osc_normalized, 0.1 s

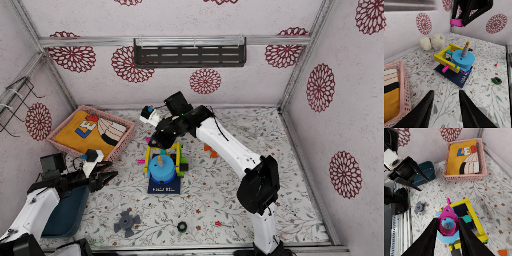R 348 76 263, 12 71 -69, 93 -32 -16, 35. L 277 237 186, 53 -76 -37, -82 -57 1, 44. Camera -136 -55 900, 65 -1 -76, -2 -100 0

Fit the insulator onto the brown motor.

[-0.030, -0.012, -0.003, -0.055, -0.035, 0.072, 0.44, 0.000, 0.000, 0.000, 0.000, 0.000, 0.000, -0.03]
